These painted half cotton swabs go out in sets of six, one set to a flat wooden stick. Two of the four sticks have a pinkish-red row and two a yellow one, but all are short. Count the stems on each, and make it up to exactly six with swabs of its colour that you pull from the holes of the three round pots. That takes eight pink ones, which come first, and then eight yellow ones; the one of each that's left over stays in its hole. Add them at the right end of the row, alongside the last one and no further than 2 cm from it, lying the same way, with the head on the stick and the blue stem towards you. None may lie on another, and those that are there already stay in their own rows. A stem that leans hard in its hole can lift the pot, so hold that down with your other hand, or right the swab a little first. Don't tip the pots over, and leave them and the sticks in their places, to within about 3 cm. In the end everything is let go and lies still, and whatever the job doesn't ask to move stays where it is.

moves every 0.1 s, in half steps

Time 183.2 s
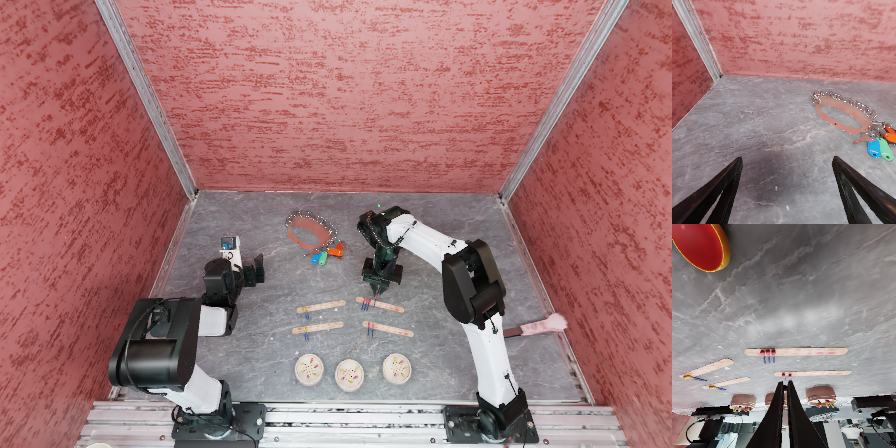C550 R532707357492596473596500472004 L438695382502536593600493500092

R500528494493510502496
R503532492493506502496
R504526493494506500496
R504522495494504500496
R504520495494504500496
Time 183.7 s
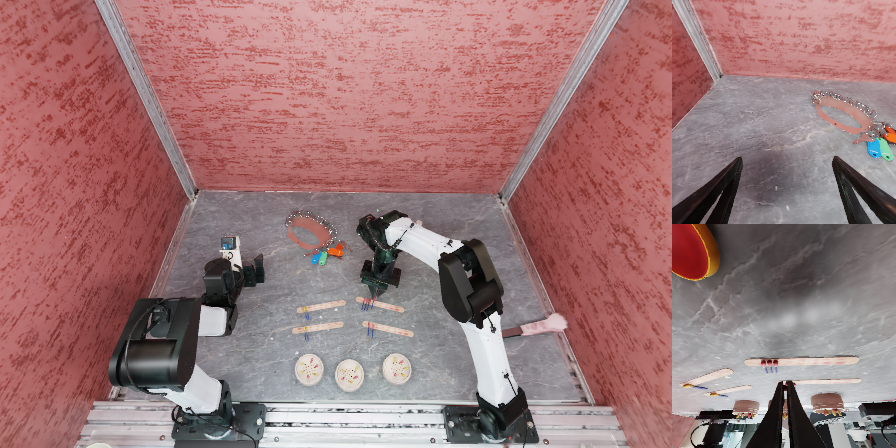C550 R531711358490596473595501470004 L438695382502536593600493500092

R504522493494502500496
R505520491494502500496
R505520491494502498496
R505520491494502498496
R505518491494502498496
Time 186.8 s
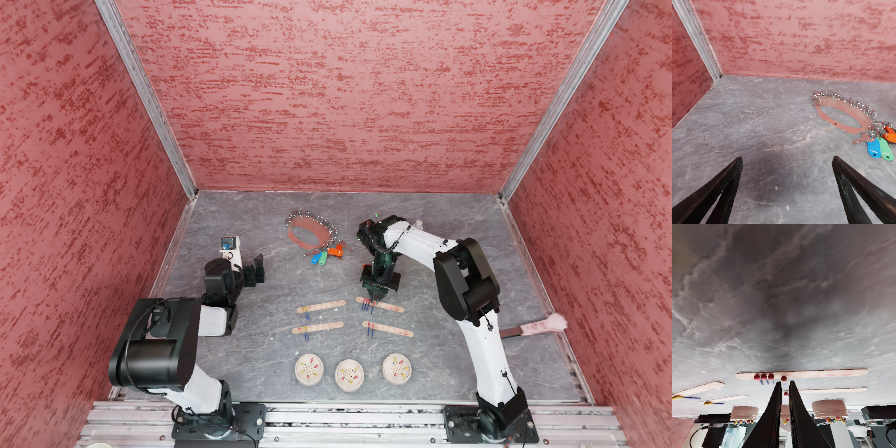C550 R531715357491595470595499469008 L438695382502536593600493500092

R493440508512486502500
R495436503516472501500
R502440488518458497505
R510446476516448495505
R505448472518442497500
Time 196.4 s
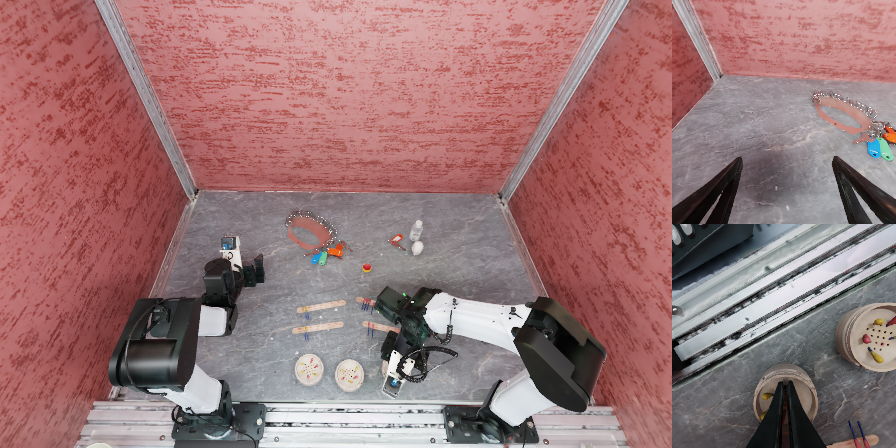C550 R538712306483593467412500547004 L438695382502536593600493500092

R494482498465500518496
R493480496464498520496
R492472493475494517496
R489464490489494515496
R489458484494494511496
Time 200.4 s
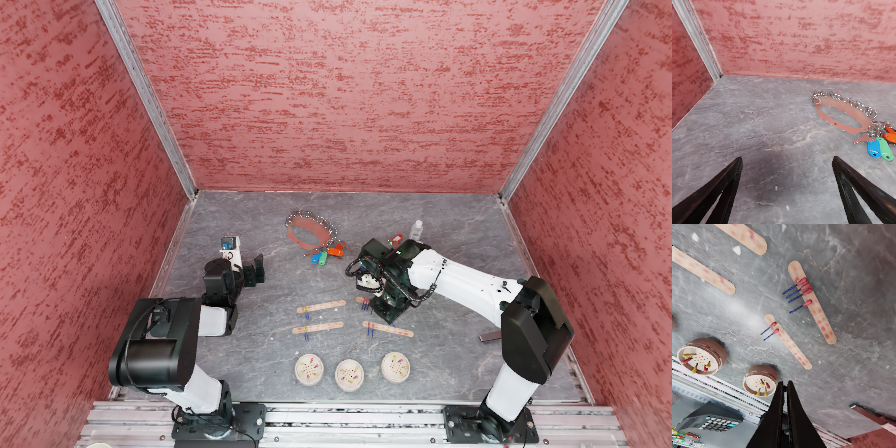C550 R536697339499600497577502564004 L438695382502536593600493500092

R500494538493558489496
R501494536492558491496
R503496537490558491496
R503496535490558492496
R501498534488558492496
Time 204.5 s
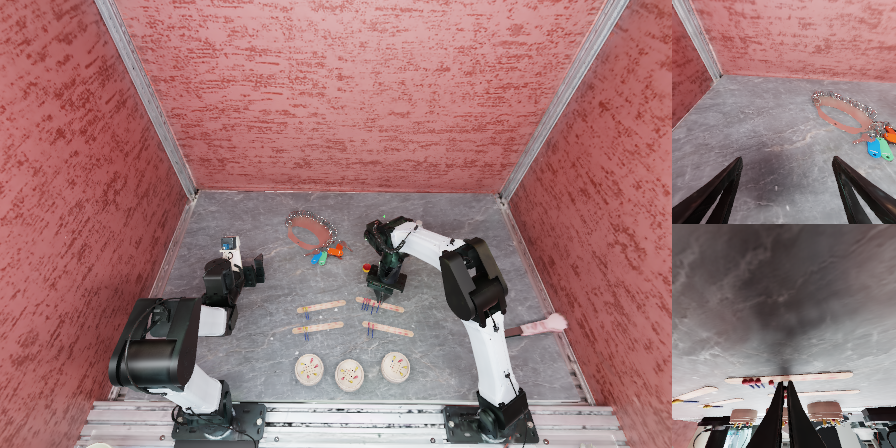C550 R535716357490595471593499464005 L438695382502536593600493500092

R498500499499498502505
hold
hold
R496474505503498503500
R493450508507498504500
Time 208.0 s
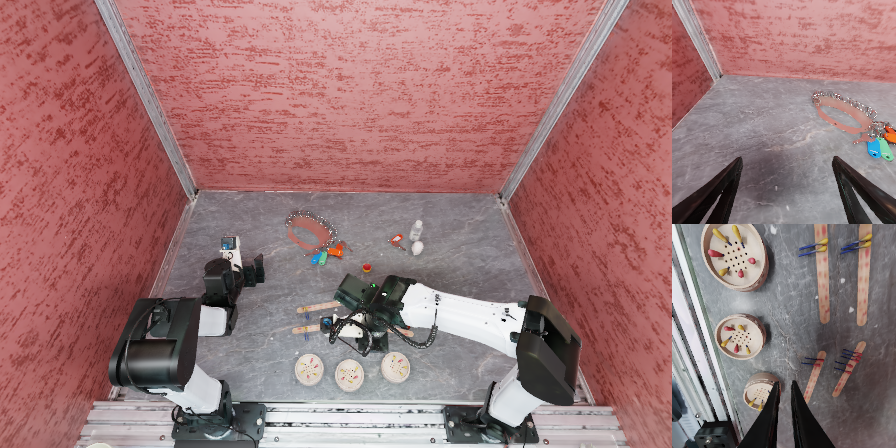C550 R519698323487599505503495600012 L438695382502536593600493500092

R458470467505438529500
R459468465503438528500
R459468465503438530500
R460470462501438530500
R460476462498438527500
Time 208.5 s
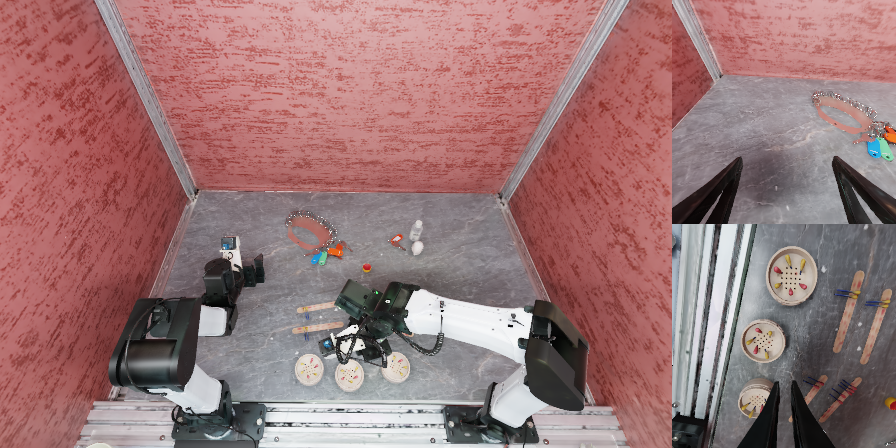C550 R515697316477597497466495594012 L438695382502536593600493500092

R460480462496438524500
R461480460494438523500
R461478460492438523500
R461478460490438524500
R461476460490440524500
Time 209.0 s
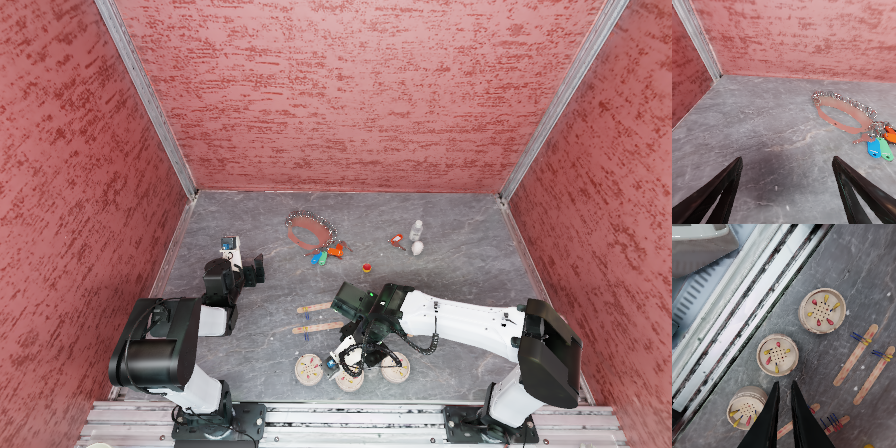C550 R511697310473595483436495577012 L438695382502536593600493500092

R462480456491446522500
R464484455489452520500
R471496465492468516500
R477502480494480513500
R482506490496490511500
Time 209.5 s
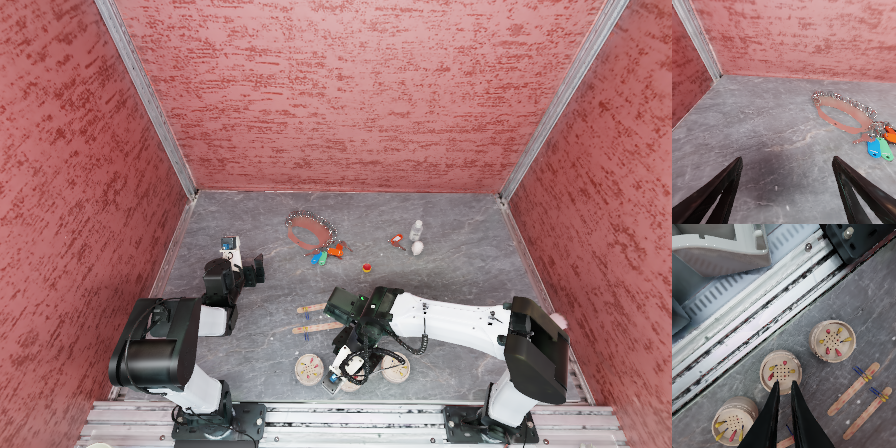C550 R508699305473593474422495562012 L438695382502536593600493500092

R484510492496494511500
R486512491497496509500
R486510491497496509500
R485510493497496509500
R485510493495496509500
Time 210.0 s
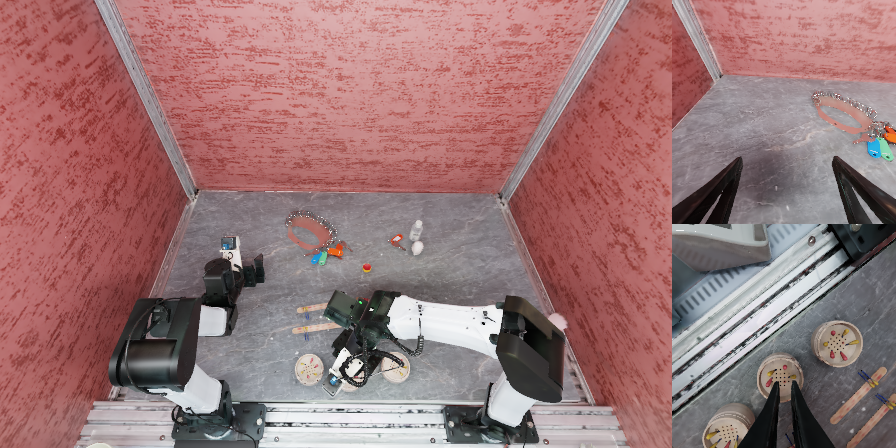C550 R508702305473593474421494561012 L438695382502536593600493500092

R485506493495496509500
R485500493495498509500
R487494494497498509500
R487492494497498509500
R490492492495498509500
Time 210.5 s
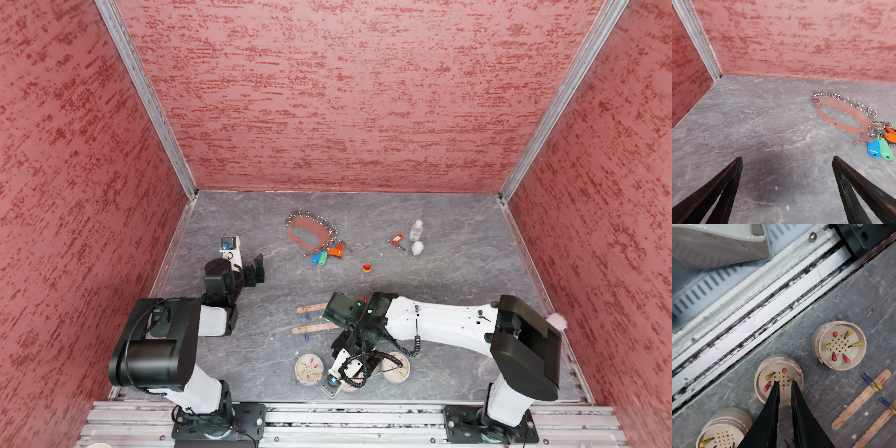C550 R507704305472592473421494561012 L438695382502536593600493500092

R490492492496498507500
R492492493497498508500
R493492496
R494494498
R496492499
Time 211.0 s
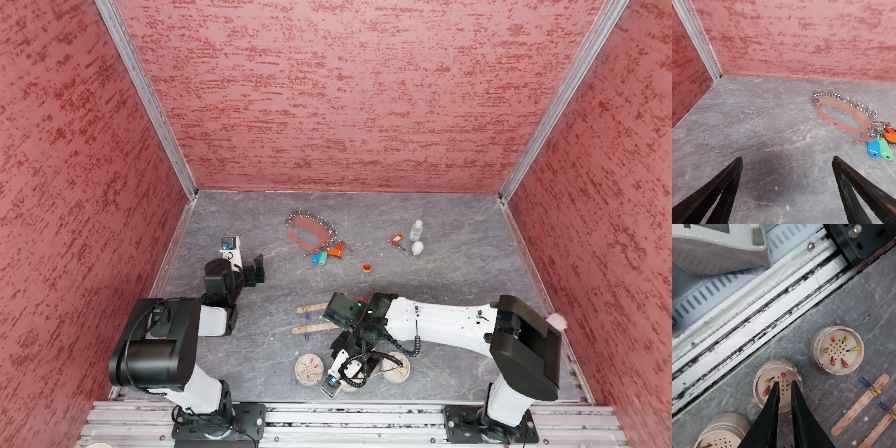C550 R506704304470591471421493561012 L438695382502536593600493500092

R498492499
R500494500
R500494500
R500494500
R500496500
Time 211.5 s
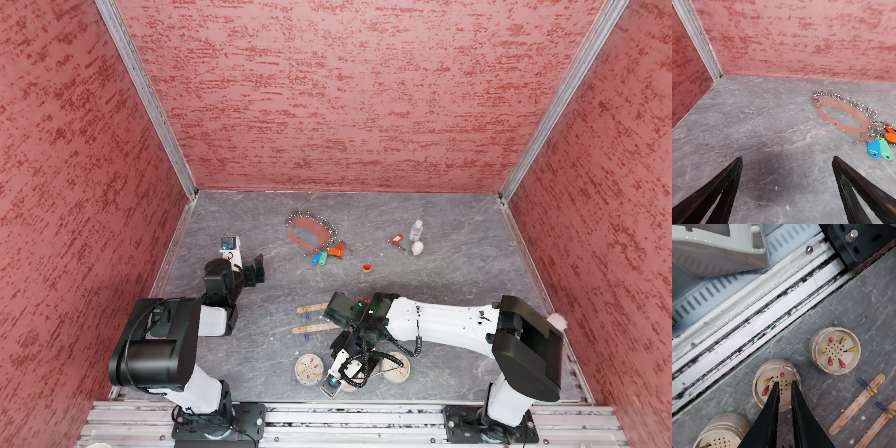C550 R506703304469591471421492560012 L438695382502536593600493500092

hold
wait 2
R502508501
R502518501
R502526501
R500528500
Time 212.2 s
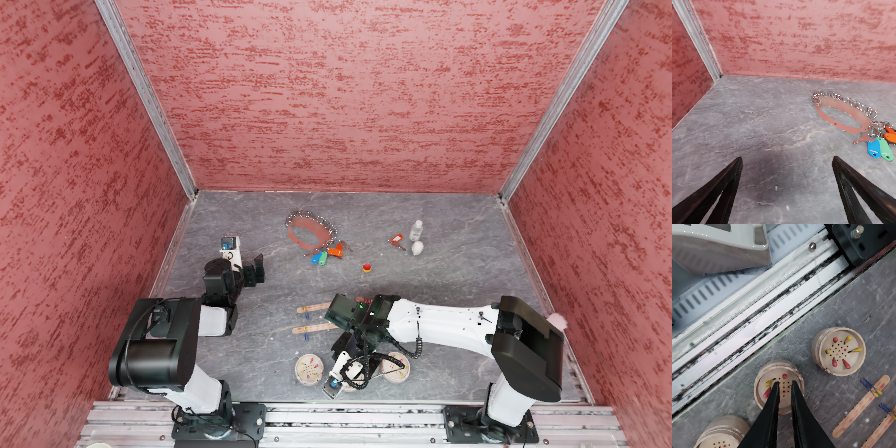C550 R507705303469591471421492560012 L438695382502536593600493500092

R497524501
R497524503
R497526503
R499530502
R499528502
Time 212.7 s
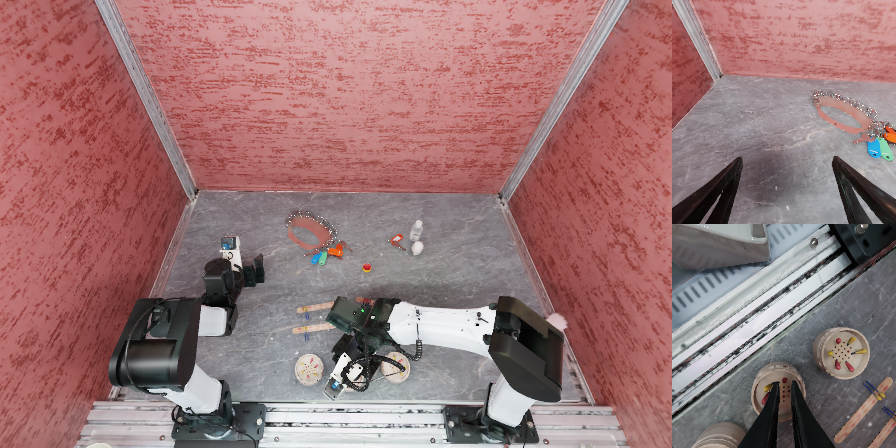C550 R506707303468590472421490560012 L438695382502536593600493500092

R499530502
R499534502
R502532501497500495500
R502528501498500493500
R501520503497500495500
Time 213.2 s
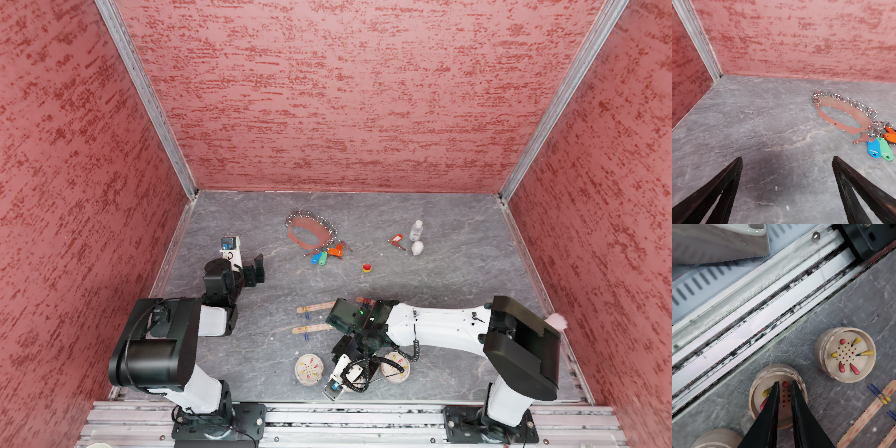C550 R506709303468590472421490560012 L438695382502536593600493500092

R501520503
R501518503
R501518503
R499514502
R499506502
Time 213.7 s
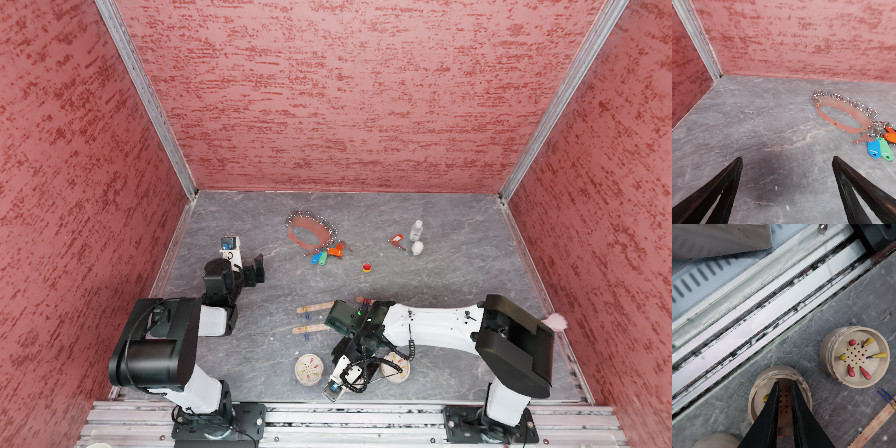C550 R507712303470591471420492560012 L438695382502536593600493500092

hold
R497498503
R497498503
R497498501
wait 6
R497498501500502500487
R499500502500502500487
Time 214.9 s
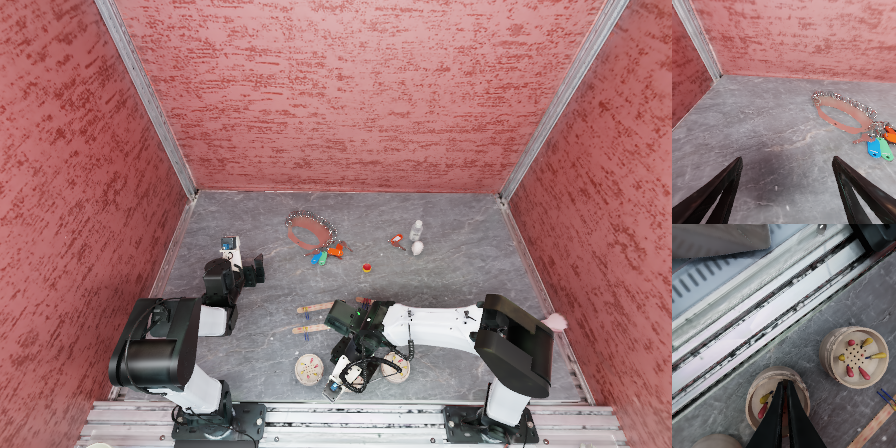C550 R506712303469591471420492560004 L438695382502536593600493500092

hold
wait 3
R501498503489502509496
R500494506479502518496
R501492504471500524496
R506494496466498527496
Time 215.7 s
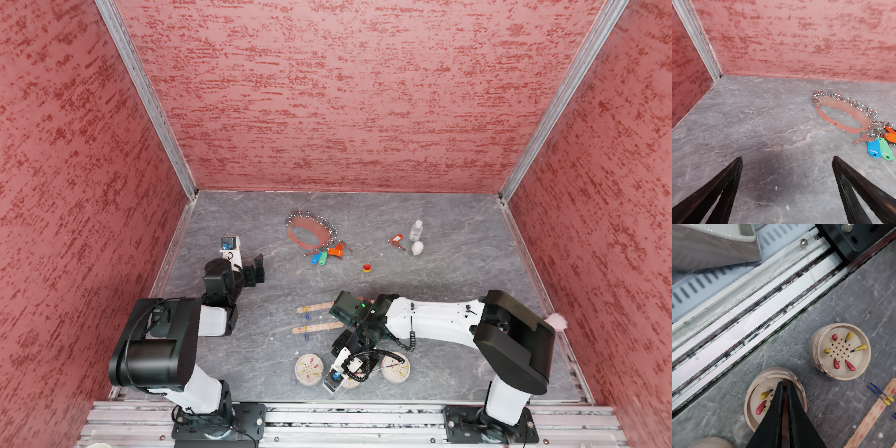C550 R505710306461585465423491563004 L438695382502536593600493500092

R501478485474494523496
R495460484483494520496
R490458478492494512496
R491456476496494507496
R492450479498496506496
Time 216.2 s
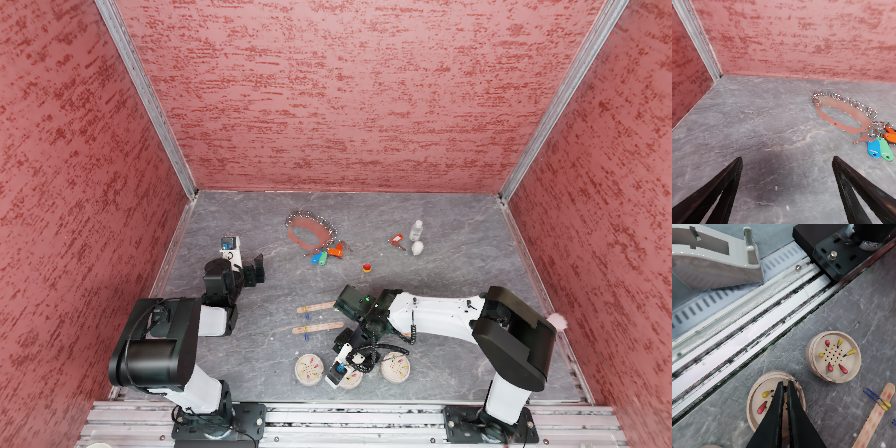C550 R504707305456579458423490563004 L438695382502536593600493500092

R492450479
R497448478499502502496
R498446480502506501496
R504448487504522495496
R510452495509536492496
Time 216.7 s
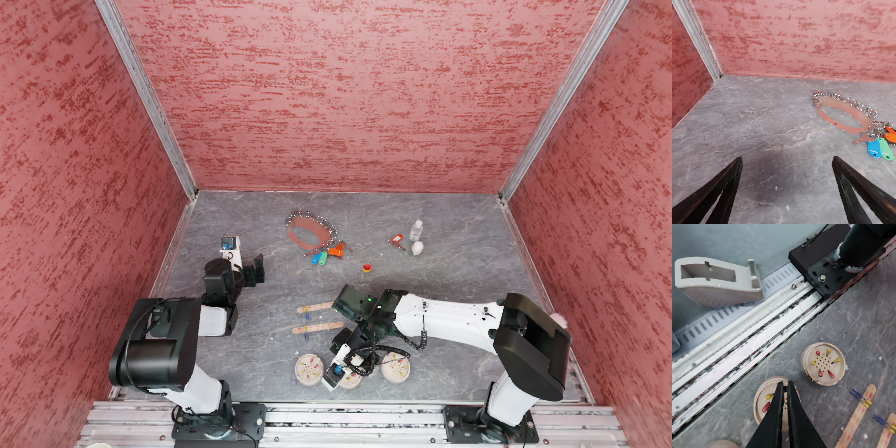C550 R502699302453579460426489566004 L438695382502536593600493500092

R517462512511548487496
R526476523510554482496
R532490536509558480496
R537498542509560478496
R543502543508560477496
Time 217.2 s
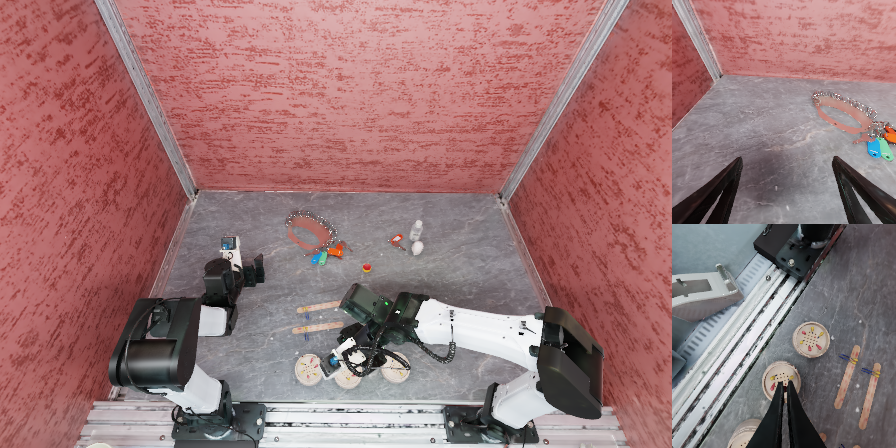C550 R505694306451584477445491583004 L438695382502536593600493500092

R544502544508560477496
R541496549507560479496
R537488554508562482496
R536494556507562479496
R536496556507562479496
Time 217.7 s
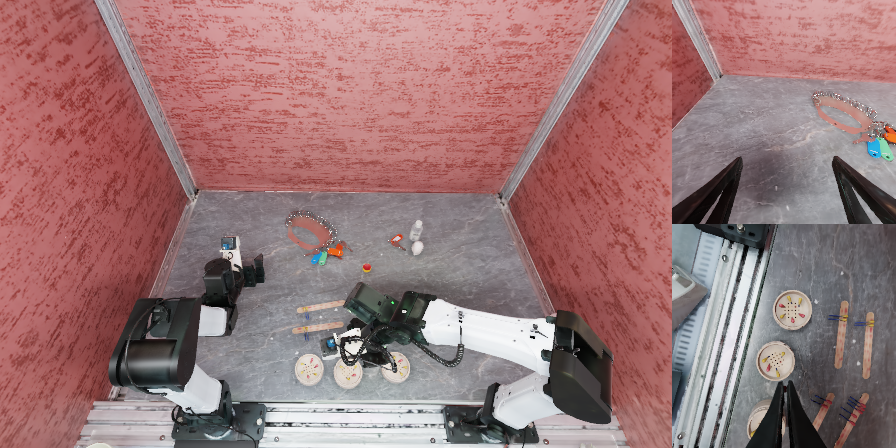C550 R510694312457590494475495597004 L438695382502536593600493500092

R534494557507560479496
R534498556505560478496
R537500554503560478496
R537504552501560477496
R540502551501560477496
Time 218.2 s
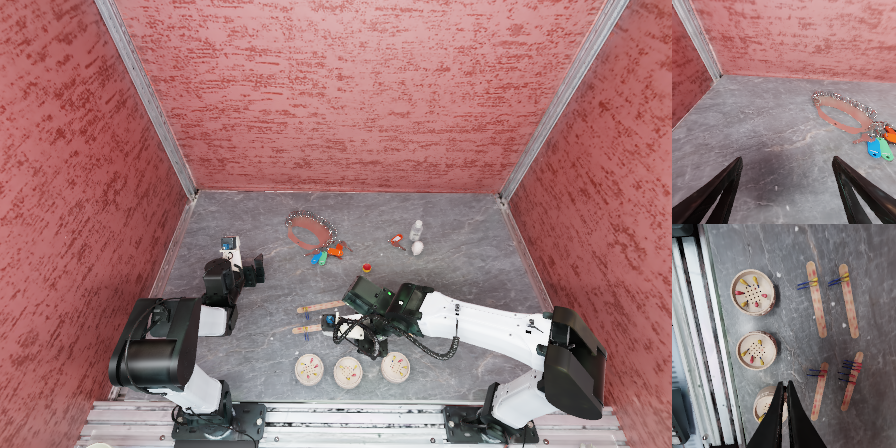C550 R515694321470595507512496599004 L438695382502536593600493500092

R538500550501558479496
R541500549501558479496
R541500549499558479496
R541500547497558478496
R542500545496558480496
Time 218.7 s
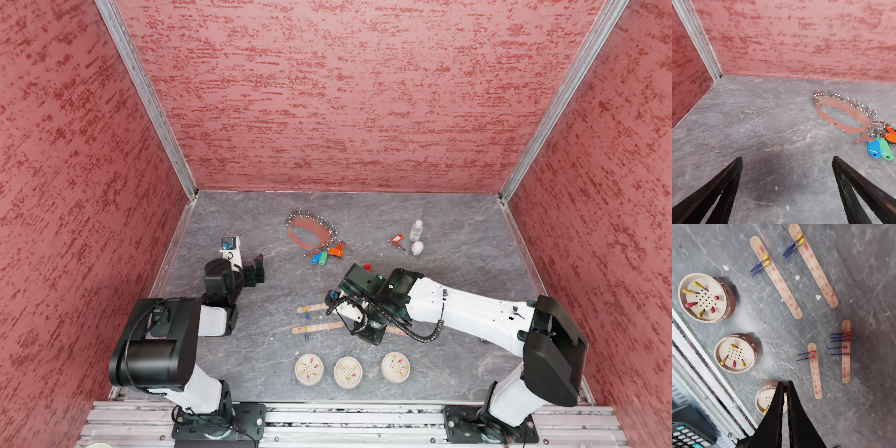C550 R520695329484598511543497590004 L438695382502536593600493500092

R544500544494556479496
R545502542492556479496
R544502540492556480496
R545502536489554482496
R544502531487554483496
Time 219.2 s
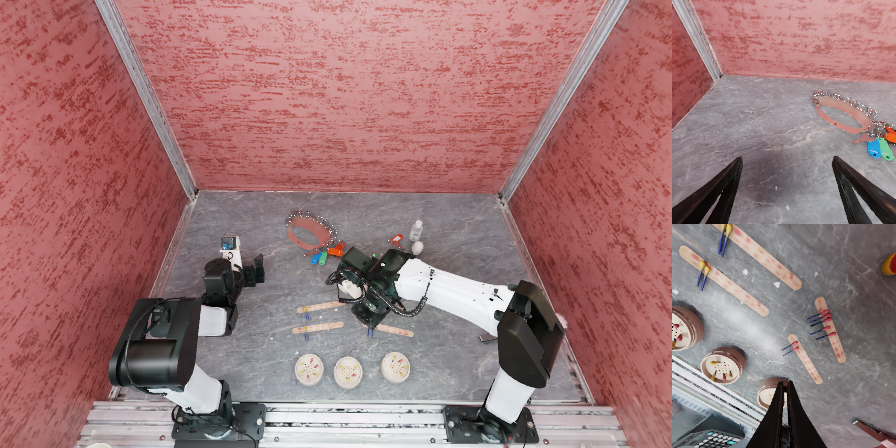C550 R524696337495600507571499571004 L438695382502536593600493500092

R541502530484554484496
R541504528484554484496
R542506526482552484496
R542506525482552486496
R541504524481552487496
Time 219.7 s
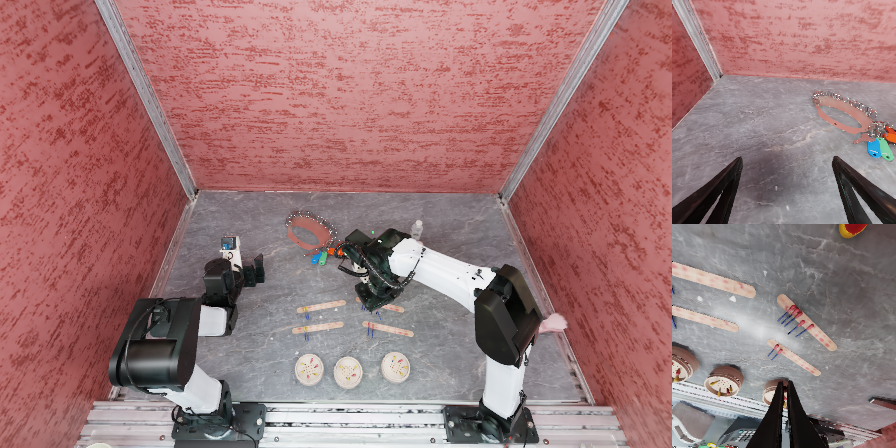C550 R529697344502600498589499546004 L438695382502536593600493500092

R541506522478552489496
R540506519478552489496
R540510519478552491496
R539510517478552491496
R537512516477552492496
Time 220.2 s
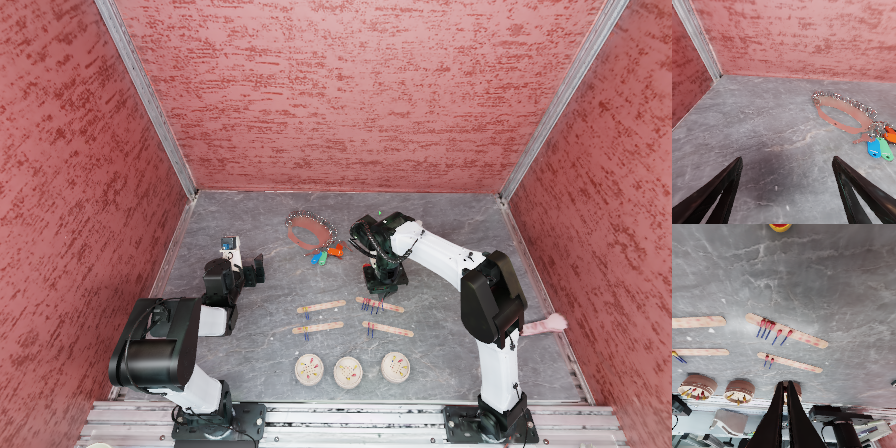C550 R534700352501599486599501511004 L438695382502536593600493500092

R533514515477552494496
R529520514476550496496
R526524511475550498496
R522534505477544499496
R518540496480538498496
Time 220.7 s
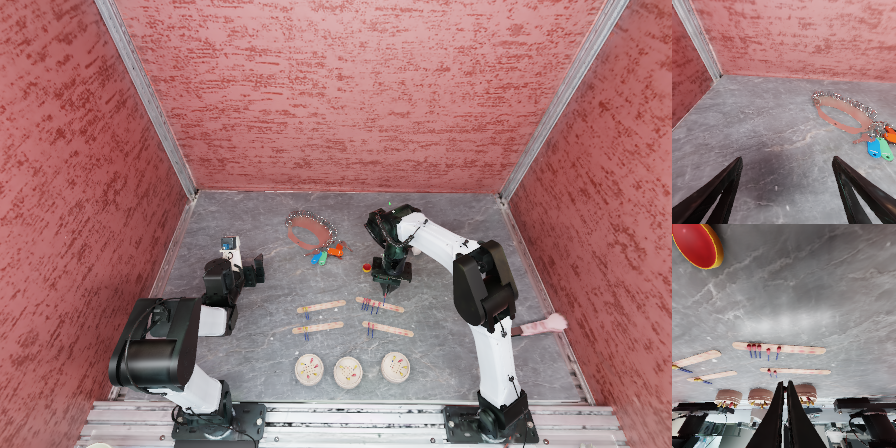C550 R538705357493596474598502480004 L438695382502536593600493500092

R513530492486524498496
R508534490491514497496
R508536488493506496496
R510540489493502496496
R513534487494500494496
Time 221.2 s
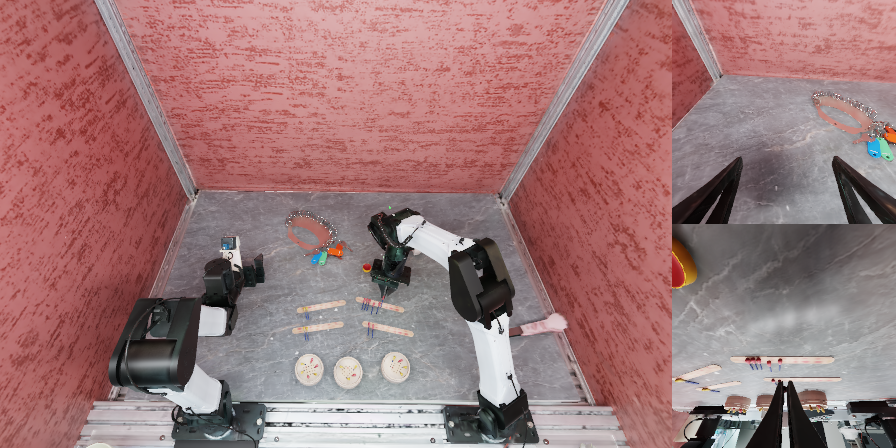C550 R537710358490596472596502472004 L438695382502536593600493500092

R512528489496500494496
R512526489496500494496
R513528487496500494496
R513528485494500494496
R511528485494498494496
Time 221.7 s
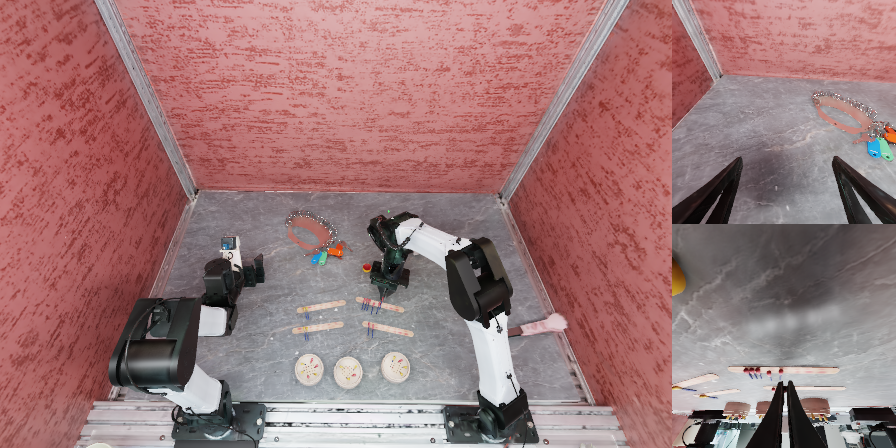C550 R537713358489596473596503472004 L438695382502536593600493500092

R511528485494498494496
R511522485494498494496
R514518484494498494496
R514514484494498494496
R514512484494498494496
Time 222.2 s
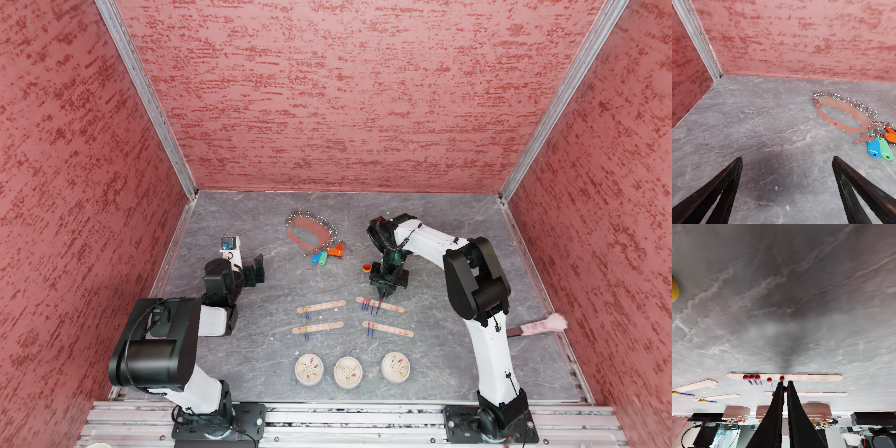C550 R537715359489596473596503472004 L438695382502536593600493500092

R514512482494498494496
R514512482494498494496
R513510485494498494496
R509504492497498495496
R508502494
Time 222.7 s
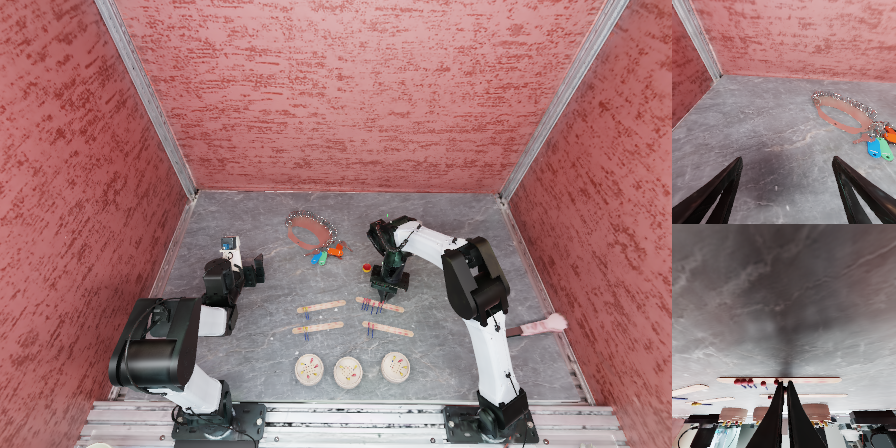C550 R538716357490595471596501472004 L438695382502536593600493500092

R506498496
R506498496
R505498497
R503498497
hold
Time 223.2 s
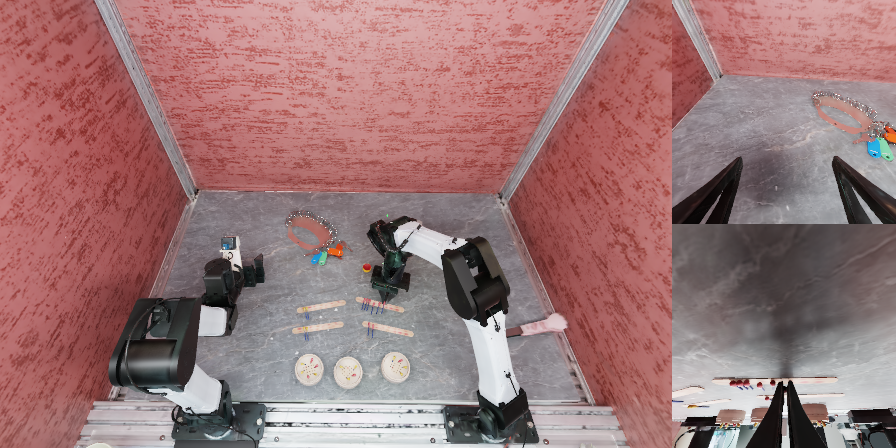C550 R539716357492595471596499472004 L438695382502536593600493500092

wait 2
R499496502
R499496502
R499496502
R497496501
R497496501
R497496501499500502514
R499496502499500502505
R499498502
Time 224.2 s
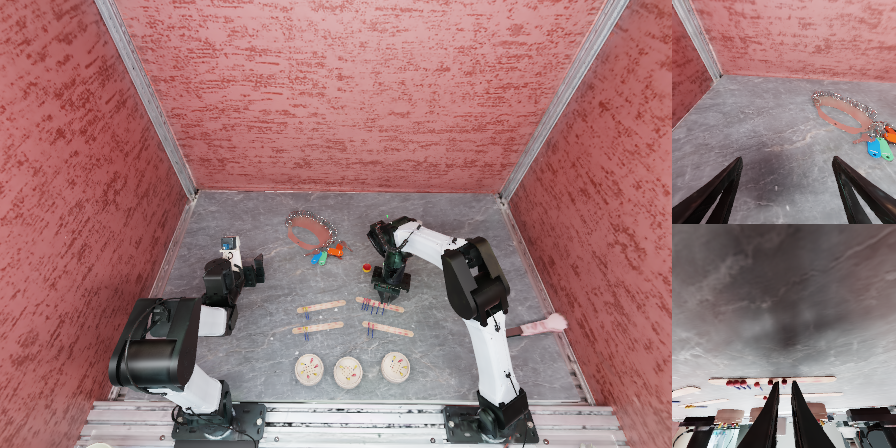C550 R539717356493595470596499473010 L438695382502536593600493500092

R497498503
R495498503
R495498503
R497498503
R497498503
R497498503
R494474506505500504500
R492450512509500505500
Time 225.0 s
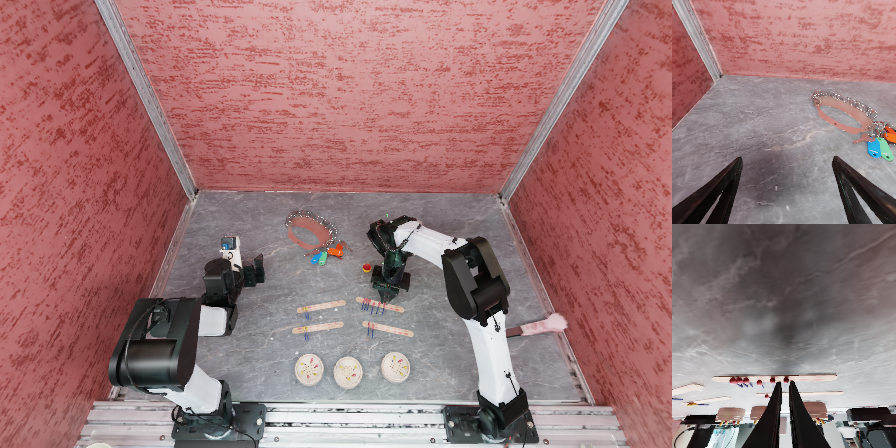C550 R539716356492595470596500473008 L438695382502536593600493500092

R489442503515500501500
R486438491521500499500
R470432469527506496505
R453436451530510493505
R442450447532514494500
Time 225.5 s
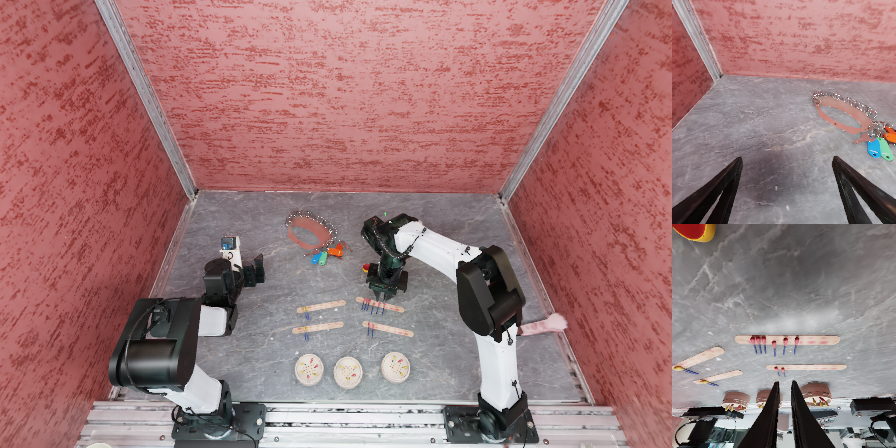C550 R532704351492598481597503474012 L438695382502536593600493500092

R438460452534516494500
R456476473529518495500
R457480477530522497500
R453482476532522498500
R458482480530520497500
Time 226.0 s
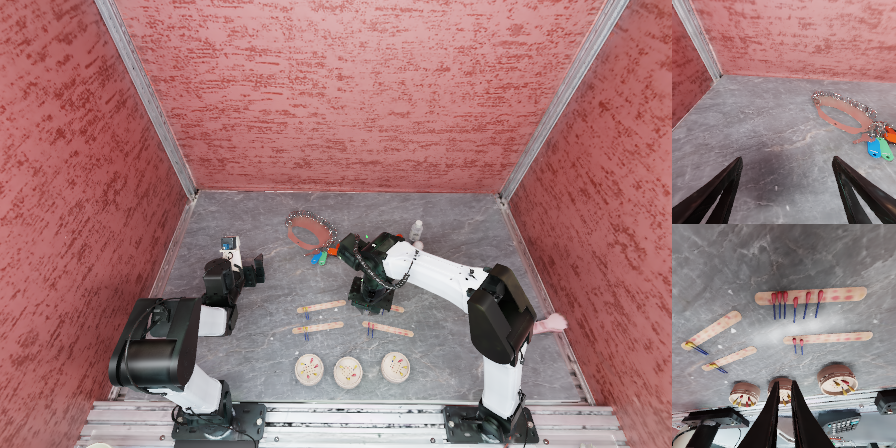C550 R522699339495600494596503471012 L438695382502536593600493500092

R446474478532518500500
R441470481533520502500
R443468488532522504500
R440476478534522501500
R439484474533522496500
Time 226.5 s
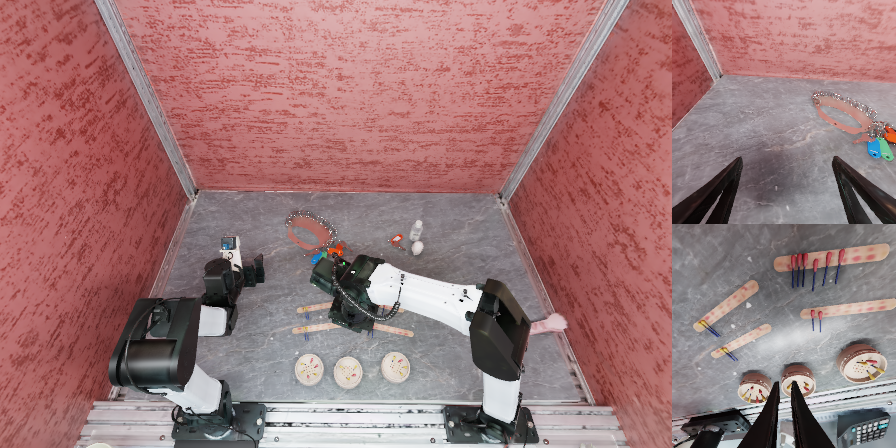C550 R511696330498600506594504467012 L438695382502536593600493500092

R452492478529520495500
R451498476528522492500
R453504476528524490500
R457502484528522492500
R451500476532520494500
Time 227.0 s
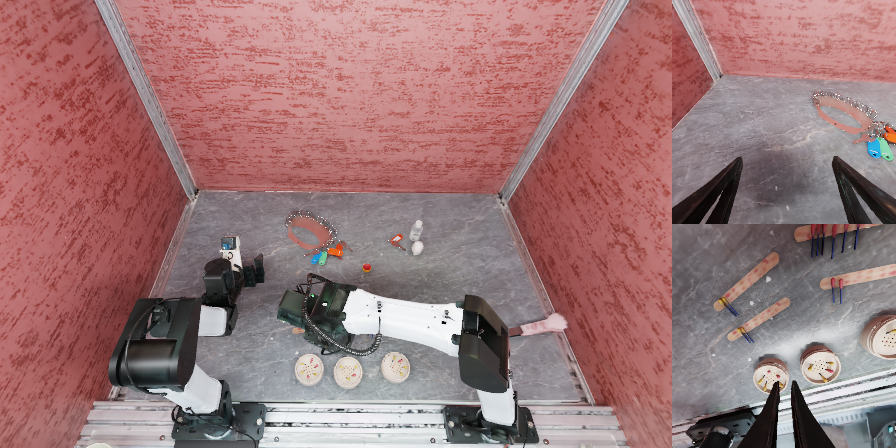C550 R499695320501598519592506462012 L438695382502536593600493500092

R454500474534522492500
R465502486530520493500
R472508491528518492500
R480510498526520492500
R485508506523516493500
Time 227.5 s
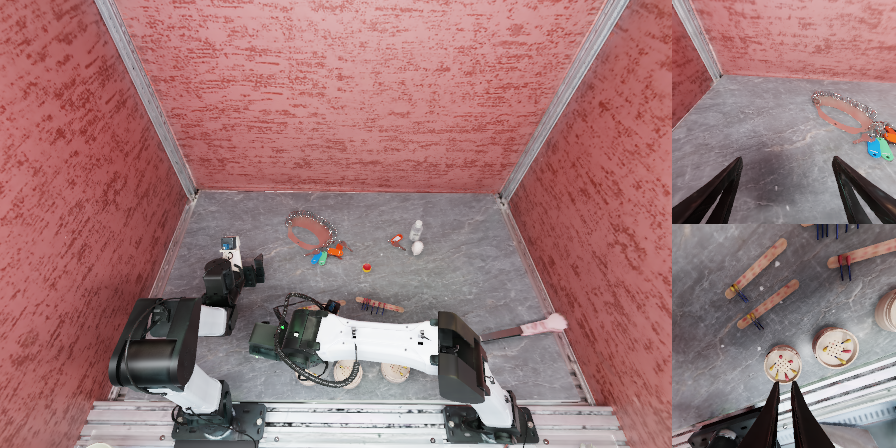C550 R490695313506596529590508457012 L438695382502536593600493500092

R492520512518512496500
R500528513514508496500
R500532519513508498500
R498538518511506497500
R498540518511506497500
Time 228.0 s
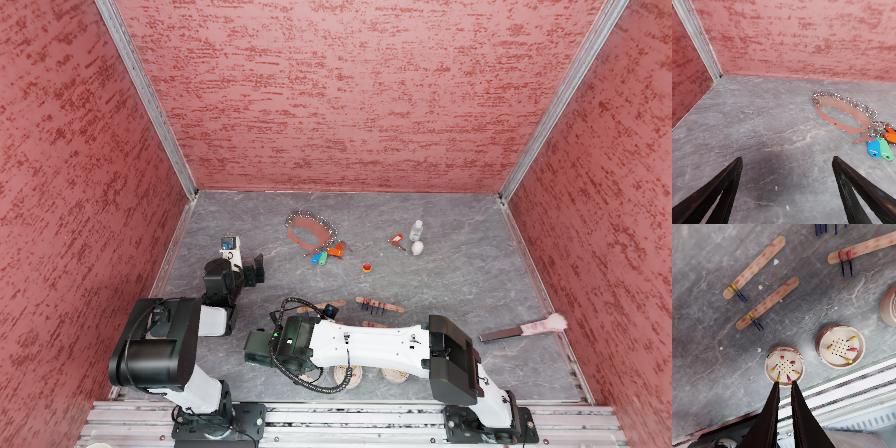C550 R490697313507595531589508455012 L438695382502536593600493500092

R496540518511506497500
R496538518511506499500
R496536520511504499500
R498534518511504499500
R498528518511504497500
